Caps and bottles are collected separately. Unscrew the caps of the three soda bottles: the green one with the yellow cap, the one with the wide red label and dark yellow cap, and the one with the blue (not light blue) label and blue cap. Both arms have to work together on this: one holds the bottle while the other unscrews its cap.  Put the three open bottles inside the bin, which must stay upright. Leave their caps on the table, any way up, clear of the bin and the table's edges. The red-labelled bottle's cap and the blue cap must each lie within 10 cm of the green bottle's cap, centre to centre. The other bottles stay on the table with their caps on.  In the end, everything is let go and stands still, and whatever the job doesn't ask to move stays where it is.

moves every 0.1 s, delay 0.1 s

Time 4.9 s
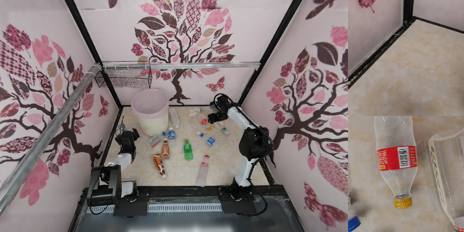C550 R575690396490593535595499531080 L415689371458534584588495547090

R495500495497498501500
R495500495497498501500
R496500497
R498500498
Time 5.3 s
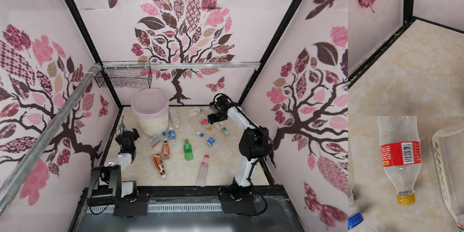C550 R574690395489594533595500532080 L415689371458534584588495547090

hold
hold
hold
hold
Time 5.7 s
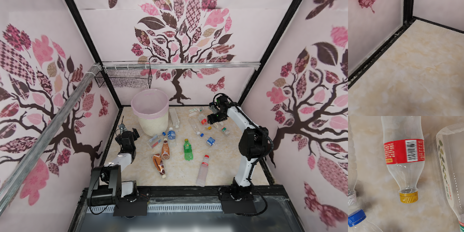C550 R574691394488594532594501533080 L415689371458534584588495547090

hold
R498501506501499499500
R495502511
R489506523502497496500
R484509530502496494500
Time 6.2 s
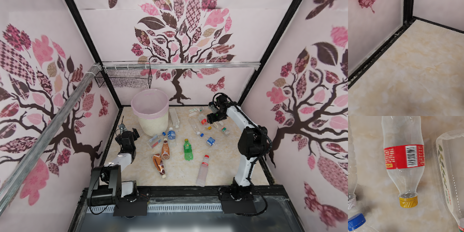C550 R573691397488594533594500534080 L415689371458534584588495547090

R489508523502497494500
R490510523501498493500
R492510526502498493500
R491509533503498492500
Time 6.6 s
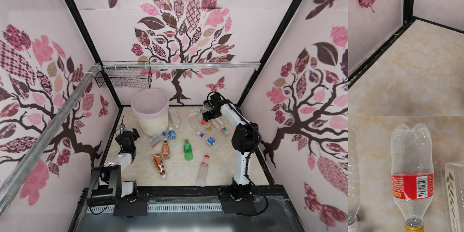C550 R567694406489594533592497539080 L415689371458534584588495547090

R489520529502498492500
R491528524501498492500
R496523515501499493500
R501526512501500495500
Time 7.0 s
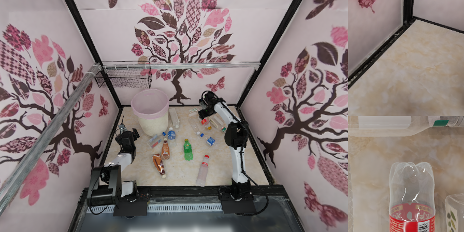C550 R562700415493593535590491542080 L415689371458534584588495547090

R504526510503501496500
R504520511504502497500
R506527507502502497500
R506528505501502497500
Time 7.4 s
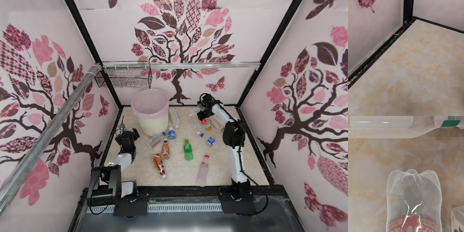C550 R561707417494593535590489543080 L415689371458534584588495547090

R507530504501502498500
R507525503501502498500
R507522503501502498500
R507518504502502498500
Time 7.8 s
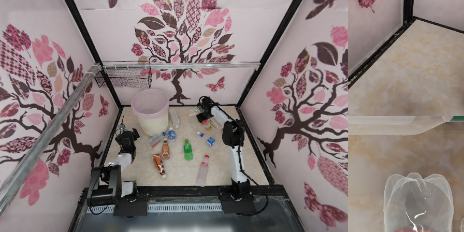C550 R562713418495593535590489543080 L415689371458534584588495547090

R507517503501502498500
R507519502500502498500
R507518501500502498500
R508518500500502498500
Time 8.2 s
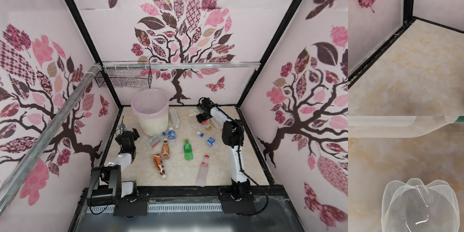C550 R561716419494593536590489543080 L415689371458534584588495547090

R508518500500502498500
R508515500500502498500
R508513500500502498500
R508511499500502498500
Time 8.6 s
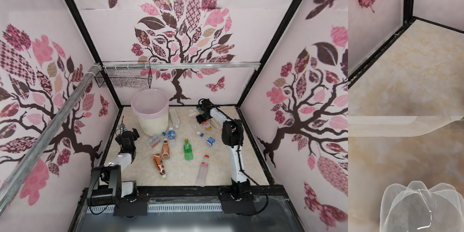C550 R561718419494593537590489543080 L415689371458534584588495547090

R508510499500502498500
R509510499500502497470
R509509499499502497470
R508507499499502498484
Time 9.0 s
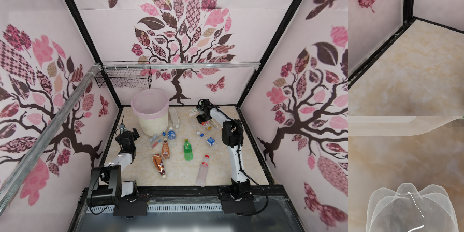C550 R561719419495593537590488542062 L415689371458534584588495547090

R507506499499502498492
R507506499499502498492
R506506498499501498492
R505506498
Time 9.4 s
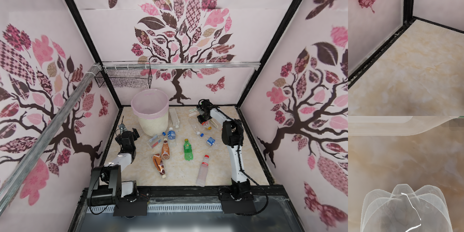C550 R562719419496593538590487542058 L415689371458534584588495547090

R504506497
R504505497
R504506497
R504506497
R504505497
R504506497
R504506497
R504506497
R504506497
R504500496
R504495496
R504480495499501499490
R504465494
R504465494
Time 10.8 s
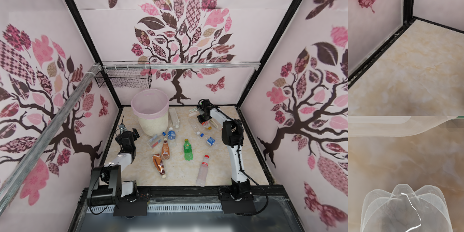C550 R563719419497593537590487542058 L415689371458534584588495547090

R502451495501500501490
R497438498504500502490
R494430499506499503490
R489421496507502505490
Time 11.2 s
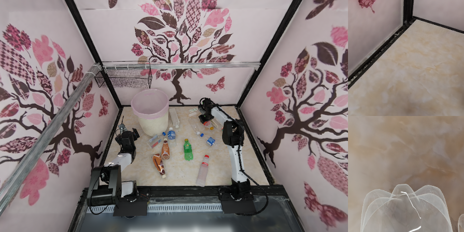C550 R565716417499595532590487541058 L415689371458534584588495547090

R489430496507501505490
R486430491506504507490
R480439483504509511490 L505498498499502500488
R473444475503513514490 L510496495499504500488
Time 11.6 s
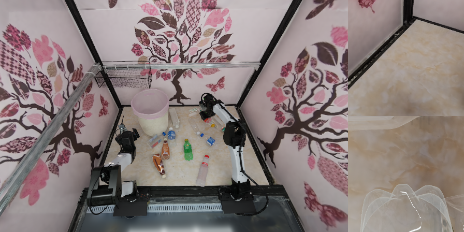C550 R566705416499594534592487538058 L415689371458535584588495547087

R465450469502516518490 L522491489497509500476
R461458465501518520490 L534486484497514500482
R467465474501515517490 L530491486496513500490
R470469479501515517490 L532497484493514501493
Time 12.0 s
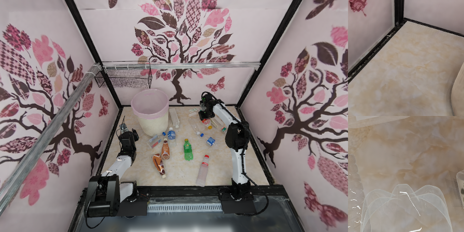C550 R559699407496595532597497523058 L421683369464533587591494540061

R471469482502515517490 L534504482490516502493
R471469478501515517490 L538500480490517502500
R467466476502515518490 L540494479491519502500
R464464477502515518490 L540492479491520503500
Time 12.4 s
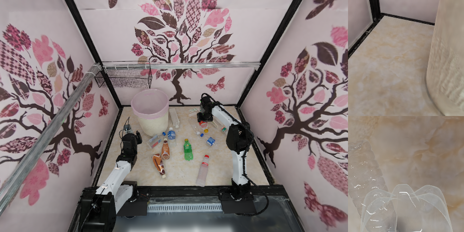C550 R555699401492595529600506508058 L431682363477538590596496526055

R466465478502514518490 L537491482492519503500
R466466478500515518490 L538488482493519503500
R466468476499516518490 L540487481493520503500
R469469477499515517490 L536488482494519502500
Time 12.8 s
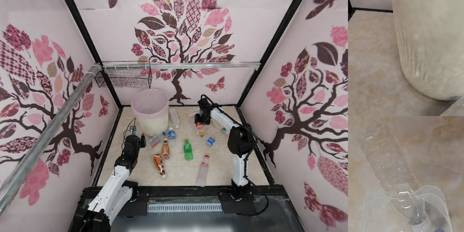C550 R548697394486595528598516492058 L443679358494543590600498508055

R467469475498515517490 L536486481494519502500
R466469473497516518490 L537486480494520503500
R469469476498515517490 L535486482495519503500
R468470474496515517490 L535485482496519502500
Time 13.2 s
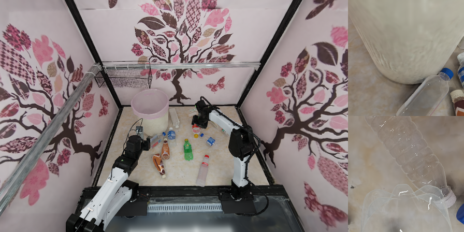C550 R541696387481595525594525476058 L455675352510548587599499488055

R467469473496516517490 L535485480496520502500
R470470475496514516490 L533485482497518502500
R469471472495515516490 L534483481497519502500
R467471471494516516490 L536483480497520502500
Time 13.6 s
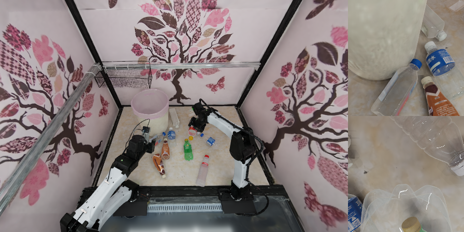C550 R534695380477595522586531460058 L465672347525552581595500470055

R470472473494514515490 L532484482497519502500
R469472472493514515490 L534483481497520502500
R469472470492515515490 L536485481496520503500
R472473472493514514490 L534486481497519503500
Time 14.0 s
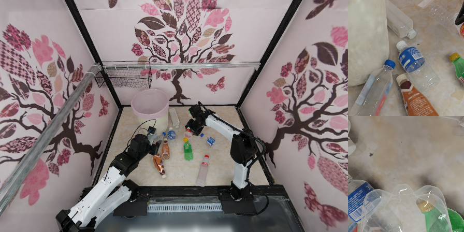C550 R528694373472594519577534446058 L475667342539555574588500453055

R470472469491514514490 L531485482498518502500
R471472471491514514490 L526487484498515502500
R473472472491513513490 L524487485498514501500
R479474477494509511490 L517488489500510500500
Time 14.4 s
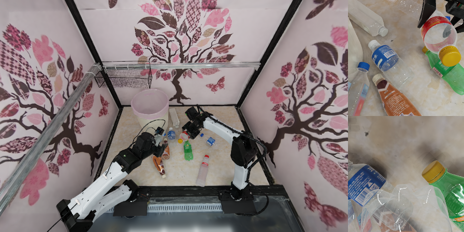C550 R521693367468593515566533432058 L485665337549559564579500439055

R482475479495508510490 L511490492500508500500
R484475480495507509490 L509491494500506500500
R483475480495506509490 L509490494501506500500
R483474481496505509490 L509490495501506500500
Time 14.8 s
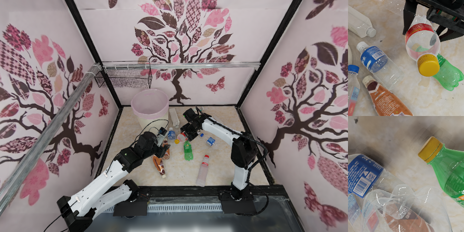C550 R518693363466593512557531424058 L488664335552561560576499435055

R485474482497504508490 L508491495501505500500
R488475484498503508490 L506491496501504499500
R488475484498502507490 L505491496502504499500
R487475483498502507490 L504491497502503499500
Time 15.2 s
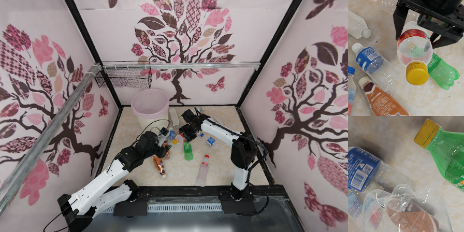C550 R515693360464593510553529420058 L490664334554561558574499433055

R487475484498502507490 L504491498502503499500
R488475485499501507490 L503491498502503499500
R491475488499500507490 L503491498502503499500
R492476489500499507490 L503492498
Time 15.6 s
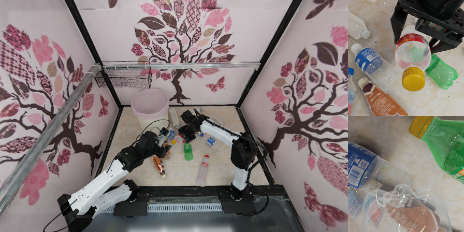C550 R514693359464593509550528418058 L490663334554561558573499432055

R493476490500499506490 L502494499
R493476490501499506490 L501497499
R494478491501498505490
R495485493501498504490
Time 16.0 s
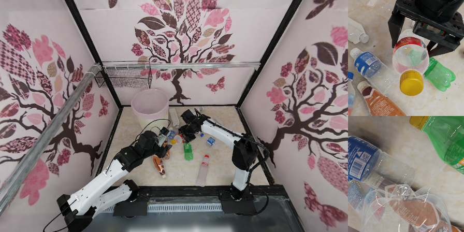C550 R513689357461591510549530418058 L491662334556560557572500431055

R498494497
hold
hold
R500501502
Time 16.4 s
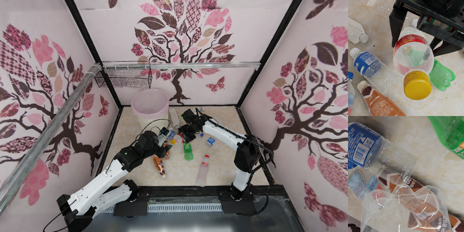C550 R512686356458590509549531419058 L491662334556560557572500430055

R500501502
R499501502
R499501502
R499501502
R499501502
R500501502
R500501502
R499500502
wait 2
R500503501
R501503500
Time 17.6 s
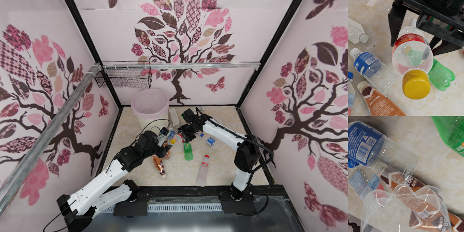C550 R511686356457590510549532419058 L491662334556560557572500430055

R501503500
R501503500
R500503500 L500500500513513514500
R501503500 L500500500526527528500
L500500500538539539500
L499500501544545546500
L499501501547548549500
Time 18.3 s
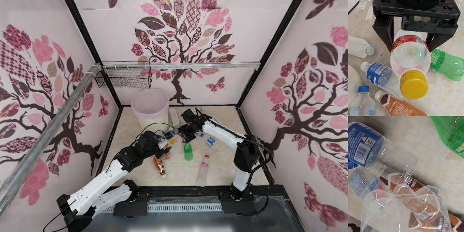C550 R511686356458590509549531419058 L491661333556560557549531419055

L499501501548549551500
L499501501548550551500
L499501501549550551500
L498501502535536537500
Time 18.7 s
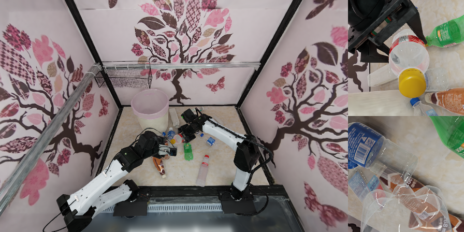C550 R511686356458590509549531419058 L491661333556560557486574435055

L499501501522522524500
L499501501511511512500
L499501501506505507500
L499501501503502504500
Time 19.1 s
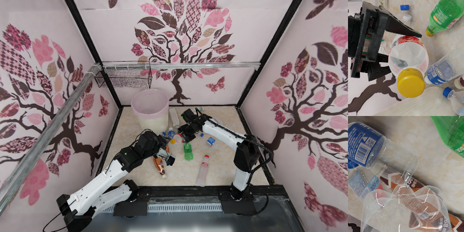C550 R511686356458590510549532419058 L491661333556560557454580460055

L498501502
L499501501
hold
L499502501
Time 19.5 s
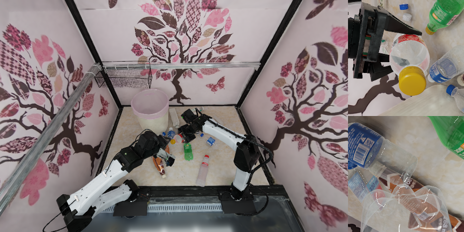C550 R512687356458590509549531419058 L491661334556560557452580464055

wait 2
L504501504500499498500
L509501509501499497500
L516507514501499497500
L521510517502499496500
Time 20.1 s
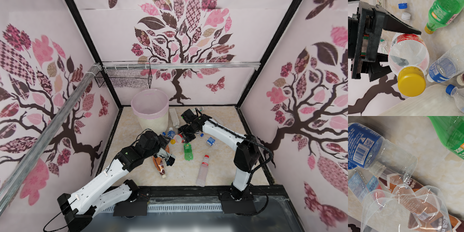C550 R512687356458590509549531418058 L491662335555561557451579463055

L518509514502499496500
L515512512501499497500
L513513511
L510512508
